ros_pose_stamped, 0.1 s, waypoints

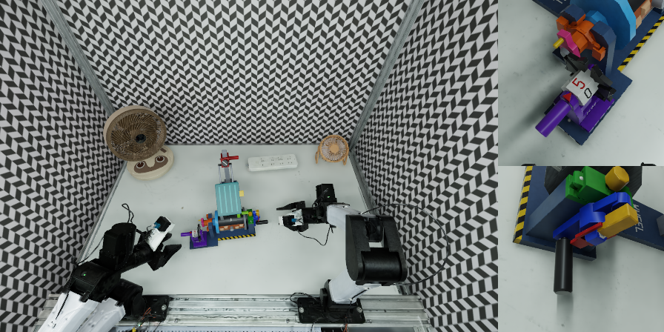R 288 -169 85, 21 83 -51, 83 12 54, 49. L 167 196 146, 57 -52 -64, -67 -74 0, 50. Camera -114 -60 871, 64 1 -77, 1 -100 -1
right_pose: {position: {x: 0.2884, y: -0.1695, z: 0.0846}, orientation: {x: -0.470, y: -0.731, z: -0.469, w: 0.157}}
right_gripper: {position: 0.0495}
left_pose: {position: {x: 0.1672, y: 0.1957, z: 0.1461}, orientation: {x: 0.843, y: -0.328, z: 0.397, w: 0.152}}
left_gripper: {position: 0.0496}

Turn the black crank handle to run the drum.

right_pose: {position: {x: 0.2767, y: -0.1691, z: 0.0886}, orientation: {x: -0.472, y: -0.727, z: -0.466, w: 0.177}}
right_gripper: {position: 0.0504}
left_pose: {position: {x: 0.1672, y: 0.1958, z: 0.1459}, orientation: {x: 0.843, y: -0.327, z: 0.400, w: 0.152}}
left_gripper: {position: 0.0503}
